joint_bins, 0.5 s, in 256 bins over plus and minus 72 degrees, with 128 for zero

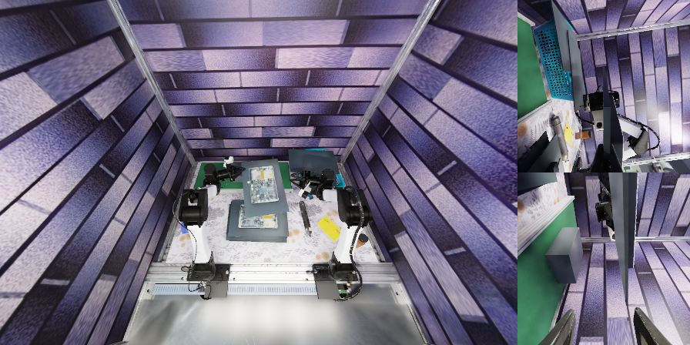R joints 2 119 62 60 -78 -86, 437 -134 196, 20 98 1, 0 -1 100, 51. L joints 1 120 71 58 75 -91, 477 149 228, 27 -96 4, -14 0 99, 3. Camera -99 47 920, 63 1 -78, 0 -100 -2

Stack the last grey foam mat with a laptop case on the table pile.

128 128 128 128 128 128 139 128 128 128 128 129 128 0
